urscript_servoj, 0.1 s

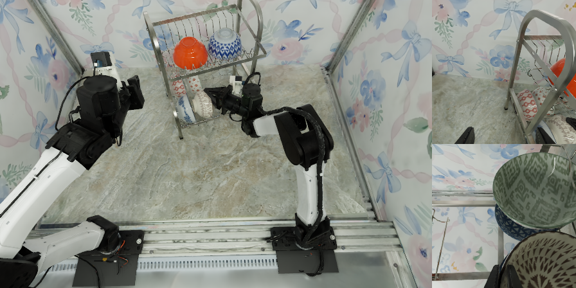R joints 22 124 68 54 -34 86, 490 -5 149, 55 83 -6, -1 -7 -100, 8. L joints -27 63 64 -17 -28 -15, 357 205 348, 96 1 -27, 5 -99 12, 53. Camera -105 -19 836, 48 -2 -88, -2 -100 1
servoj([0.3881, 2.1716, 1.1787, 0.9363, -0.6019, 1.4987]) # right
rq_move(233) # right
servoj([-0.4732, 1.1047, 1.1126, -0.3043, -0.4863, -0.2636]) # left
rq_move(108) # left

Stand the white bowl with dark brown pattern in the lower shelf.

servoj([0.3881, 2.1507, 1.1879, 0.8743, -0.6081, 1.4665]) # right
rq_move(255) # right
rq_move(107) # left
